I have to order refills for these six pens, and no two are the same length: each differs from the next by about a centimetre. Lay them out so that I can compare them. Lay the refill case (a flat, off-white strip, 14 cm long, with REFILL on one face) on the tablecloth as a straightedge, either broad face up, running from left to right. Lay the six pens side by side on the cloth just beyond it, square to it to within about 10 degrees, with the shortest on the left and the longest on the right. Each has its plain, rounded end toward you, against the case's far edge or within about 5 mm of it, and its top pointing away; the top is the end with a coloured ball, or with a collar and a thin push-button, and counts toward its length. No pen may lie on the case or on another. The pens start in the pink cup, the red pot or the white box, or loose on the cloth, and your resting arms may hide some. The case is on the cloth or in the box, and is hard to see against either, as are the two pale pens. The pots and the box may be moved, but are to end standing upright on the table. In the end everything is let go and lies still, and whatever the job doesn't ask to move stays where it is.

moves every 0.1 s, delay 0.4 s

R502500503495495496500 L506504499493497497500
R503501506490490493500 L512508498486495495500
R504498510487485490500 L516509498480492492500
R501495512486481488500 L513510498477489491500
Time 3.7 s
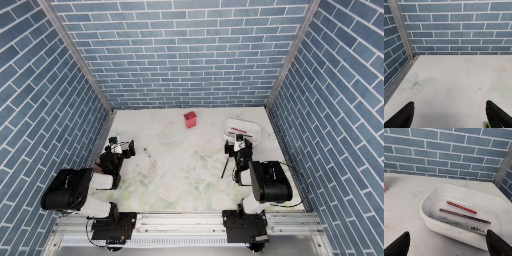C552 R556693379501519598599488501093 L399688376496515599600502503093

R497503509483479487500 L509521495472487491500
R495510506480478487500 L508530491469486491500
R495511504479477487500 L507531488468486491488
R496509503479477488500 L508527487469486492488
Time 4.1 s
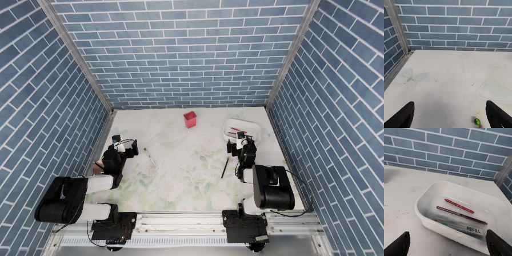C552 R560692382497527596598482508093 L405687376497524597600497504093

R497509502480477488487 L509525487469486492483
R496514500478478488487 L510526486469487492489
R497516498478478488484 L510526484469487492485
R498514498478478488491 L510524483470487493490
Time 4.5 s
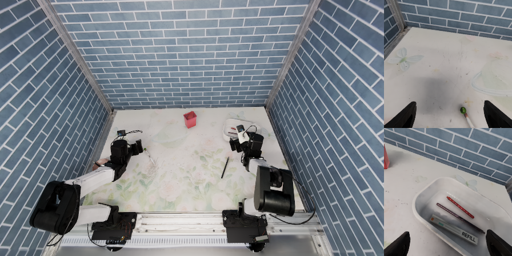C552 R561692386485543589592473528093 L411691376492547588599491514085

R499511498479478489486 L511522483470487493485
R499510497479478489491 L512521482470488492490
R499511495478478489486 L513520481470488492485
R500511494478479489491 L515519480470489491490
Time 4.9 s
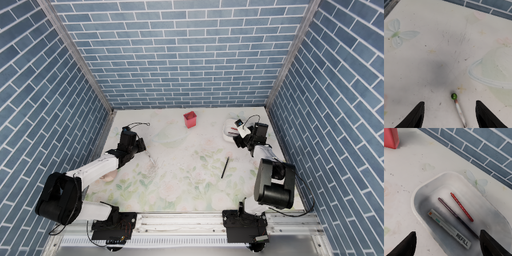C552 R563692389477560576581469549075 L416695375490570571596488526065

R501511493478479489486 L516519479470489491492
R502512492478480488491 L516519478470489491500
R503512491477480488486 L516519478470490492500
R503513490477480488491 L516518478469490492500
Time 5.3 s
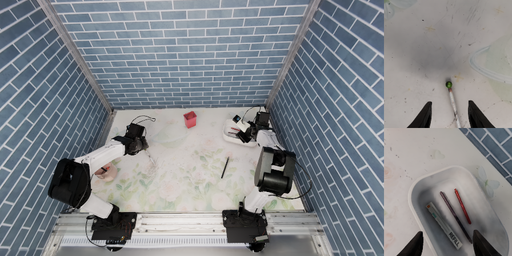C552 R565693393472575560567470569058 L421700375489586550591489539046

R501514489477480488490 L513522478471490492500
R501515488476480488495 L510527478472491493500
R501519487476480488500 L504521477478493495500
R502522488476480487500 L499512481485495498500
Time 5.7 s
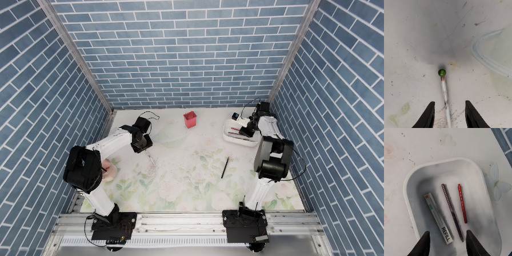C552 R568694396473587541550476583041 L427704374494596527586491550040

R501528483478483490500 L496501486491496499500
R500530481482487493500 L495498490494497500500
R500528480485491495500 L495498492495498501500
R499519485489494497500 L495498493495498501500
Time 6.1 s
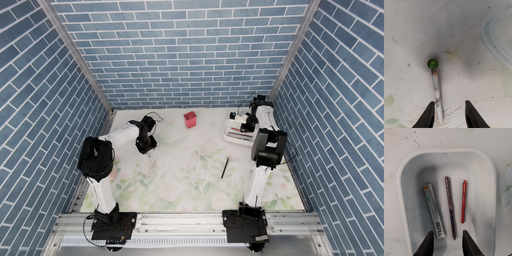C552 R570697400479595523532485593034 L432712371500600506583496556040

R498517488492495498500 L495498493496498501500
R496517489493496499500 L496500495497499501500
R496516490494497500500 L498502495
R496517491494497500500 L499502497
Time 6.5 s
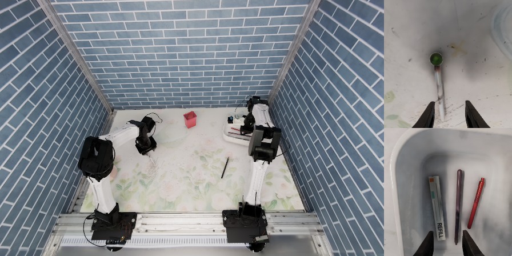C552 R571703398484598509522495597034 L432712370501600503582497557040

R496517492494497500500
R496518492494497500500
R495520491494497500500
R495517491494497501500
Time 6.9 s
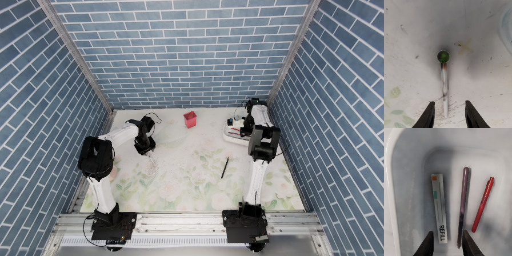C552 R572707397486599506519497598034 L430711369501600500581499558040

R495513491494497501500
R495510492495498501500
R495508492495498501500
R495508492495498501500
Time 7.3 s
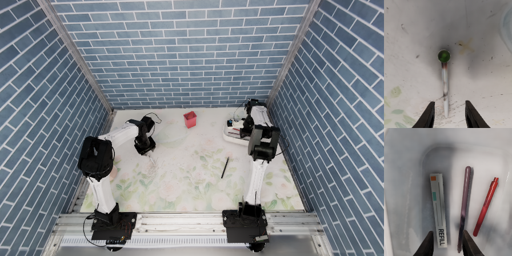C552 R572709397486599505519497598034 L430711368500600500581500558040

R495508491494498501500
R496507491494498501500
R497505492495499501500
R498501495
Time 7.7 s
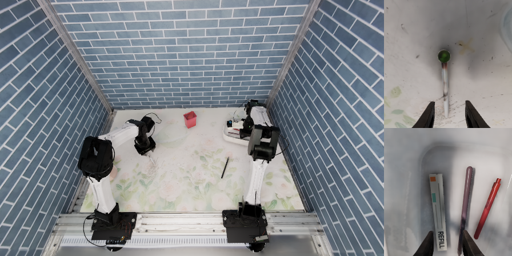C552 R572710397487599505518497598034 L430711368500600500581500558040

R499497499
R500496501
R500496502
R500497502
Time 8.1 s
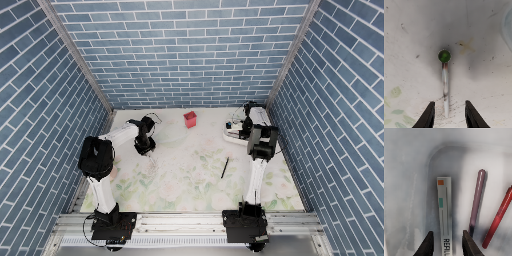C552 R571713395486599500517502599034 L430711368500600500581500558040

R500498502
hold
hold
hold
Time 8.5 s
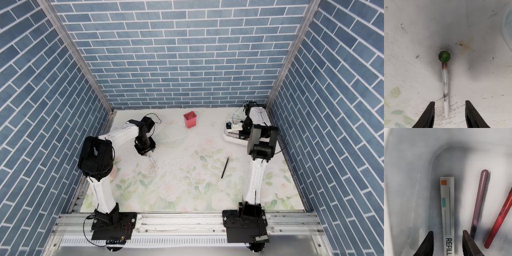C552 R570713395485599499517503599034 L430712368500600500581500558040

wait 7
R499501501 L499501499
R498503501501499500500 L499502497
R498505500 L498502495500499500500
R498507499 L498501496
R499509497 L499500499
R499509497 L500500502
R499510497 L501500503
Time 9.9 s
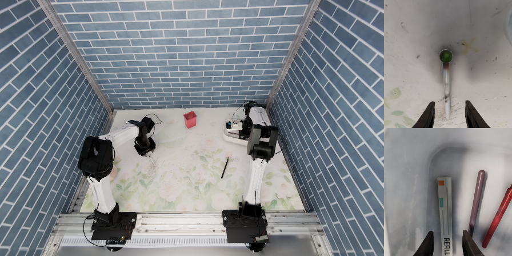C552 R570713396486599500516502599034 L430713367500600499581501558040

R499510497 L501501503
R499511497 L501501503
R499511497 L501502503
R499512497 L501503503
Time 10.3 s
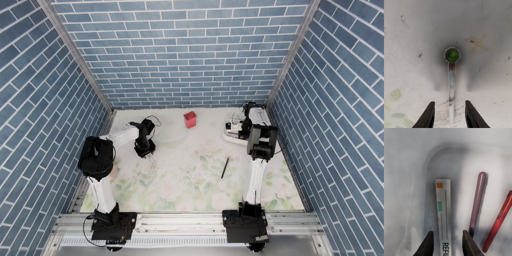C552 R570714396486599501516501599034 L429715366500600498581502558040

R499512497 L500504503
R499513496 L500505503
R499514496 L500506502
R499515495 L500507502
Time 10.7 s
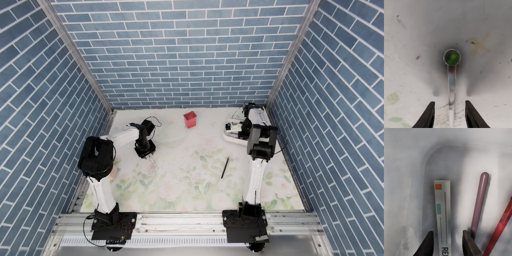C552 R570716396486599502516501599034 L429716366500600499581501558040

R499516496 L500507502
R499517495 L500506502
R500500500500500500500 L500500500500500500500
hold
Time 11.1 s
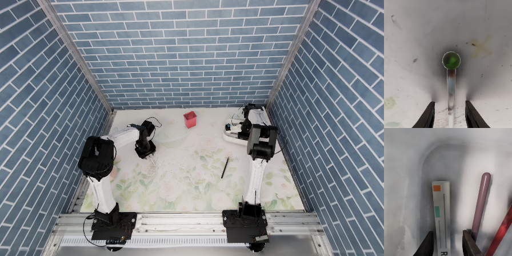C552 R570717396486599502516500599034 L430718366500600499581500558040

L500499500
L500498500
L500497500
L500497500
R500502498499500500500 L500497500
R499504495497500500500 L500497500
R499504495 L500497500
R499507495 L500497500
R499509495 L500497500
R499511495 L500497500
R499513495 L500498500
R499516495 L500498500
R499518495 L500498500
R499520494497500500500 L500498501
R500500500500500500500 L500498501
L501498502
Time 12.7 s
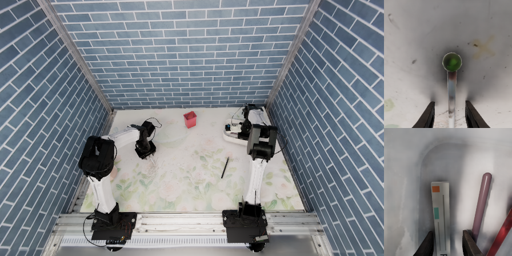C552 R570718396486599503516500599034 L429718366500600499581501558040

R500500500 L501498502
L501498502
L500498502
L500498502
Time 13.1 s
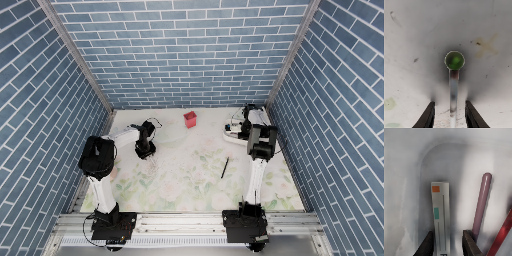C552 R570718396486599503516500599034 L429718365500600498581501558040

R500501501 L501498502
R500502501 L501499501
R500502501501500500477 L500499501
R500502501501500500477
R500502501500500500487
R500502498
R500502498
R500502497
R500495497497500500506
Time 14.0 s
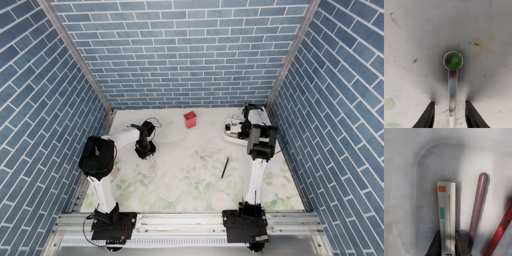C552 R570718397486599504516498599015 L429718366500600498581501558040

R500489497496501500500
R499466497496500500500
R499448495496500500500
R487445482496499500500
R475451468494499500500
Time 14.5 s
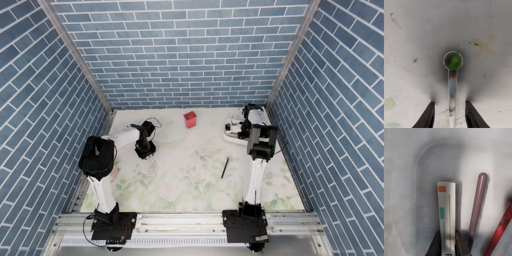C552 R570717397486599504516498599015 L429718366500600498581501558040

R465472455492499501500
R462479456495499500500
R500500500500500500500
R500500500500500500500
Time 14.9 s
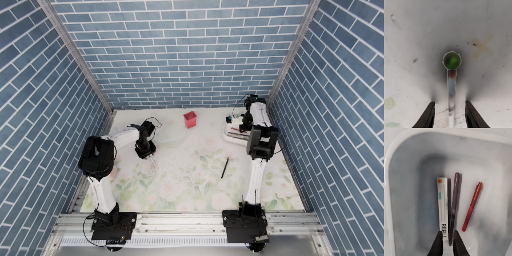C552 R569703399486599506515496599012 L430718366500600499581501558040

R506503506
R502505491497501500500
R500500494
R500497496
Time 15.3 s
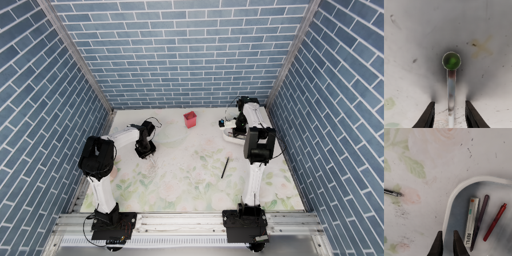C552 R559698391485599499511502599012 L430718366500600499581500558040

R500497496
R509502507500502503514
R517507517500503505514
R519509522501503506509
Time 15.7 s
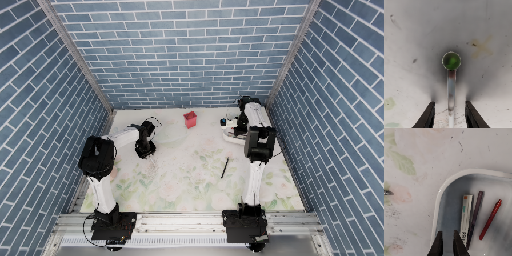C552 R560700392485599499512503599012 L430718366500600499581500558040

R517520517500503506500
R509527506498501505500
R503526504498500504500
R501525505499499504500
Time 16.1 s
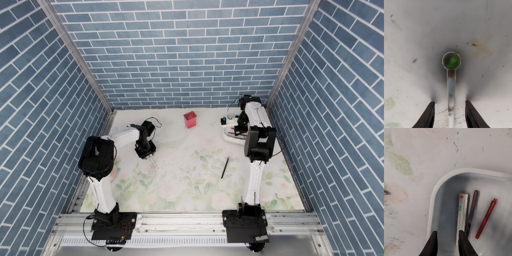C552 R561699393484599500512502599025 L430718366500600499581500558040

R501524506499500503500
R502522504
R501520503
R501519502
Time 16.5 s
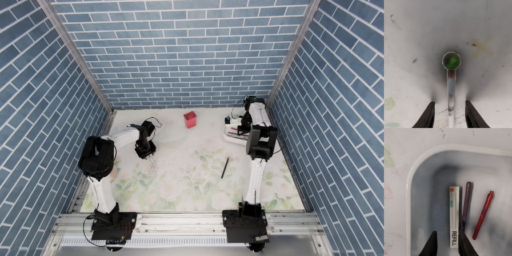C552 R566705397481598501516502599025 L430718366500600499581500558040

R501519502
R501517502
R501516501
R501516501
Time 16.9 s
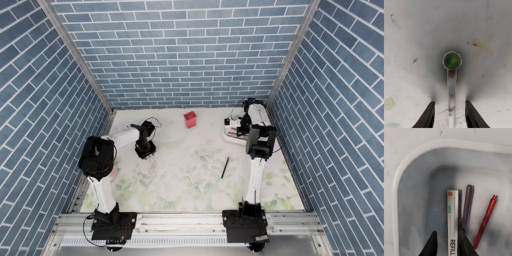C552 R566709398480598501516502599025 L429718366500600499581501558040

R500514500
R500512501
R501511500
R501511500
